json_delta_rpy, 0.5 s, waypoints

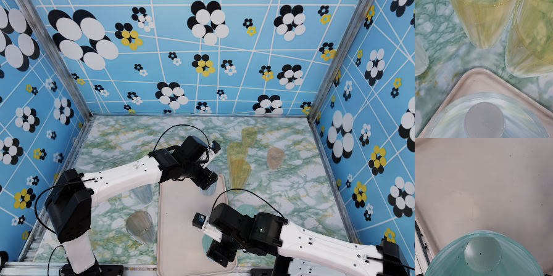R 86 -90 127, 15 45 -88, 93 -37 -3, 80. L 321 -60 148, 40 -45 -80, -75 -66 0, 84. Camera -132 -79 889, 64 2 -77, 2 -100 -1

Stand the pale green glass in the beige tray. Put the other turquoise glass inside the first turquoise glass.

{"right": {"position": {"x": 4.6, "y": -12.1, "z": 24.1}, "rotation": {"roll": -1.7, "pitch": -0.7, "yaw": -2.5}, "grip": 0.99}, "left": {"position": {"x": 8.6, "y": 7.7, "z": 21.0}, "rotation": {"roll": 0.7, "pitch": 0.7, "yaw": 0.5}, "grip": 1.00}}
